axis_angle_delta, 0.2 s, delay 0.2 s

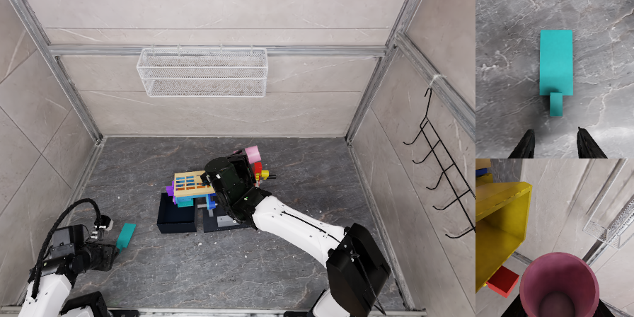R 388 -92 274, 94 -21 -27, 33 32 89, 51. L 189 327 57, 50 -6 -86, -12 -99 0, 40. Camera -115 -77 873, 65 1 -76, 1 -100 0

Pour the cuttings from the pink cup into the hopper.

right position: 0.1 -0.1 -1.6; rotation: -0.94 0.22 -0.27 3.8; gripper: 4.6
left position: 0.0 0.0 0.0; rotation: 0.82 0.31 0.48 0.1; gripper: 4.0
